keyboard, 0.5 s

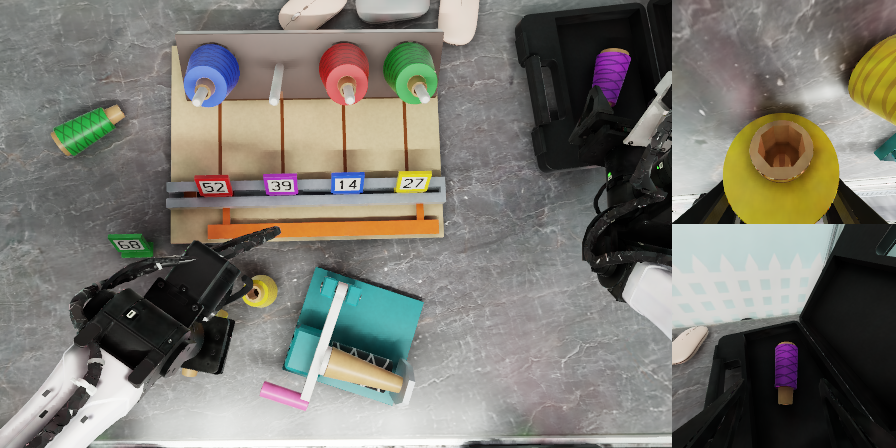R 409 631 227, 20 35 92, 98 0 -21, 75. L -165 684 -88, -3 99 -15, 98 0 -21, 63. Camera 719, 3 99 10, 100 -3 0

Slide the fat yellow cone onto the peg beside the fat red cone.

R> a96 r21 s54 i2 q2 j5 z11 L> d9 r54 w2 k3 q7 l8 x41
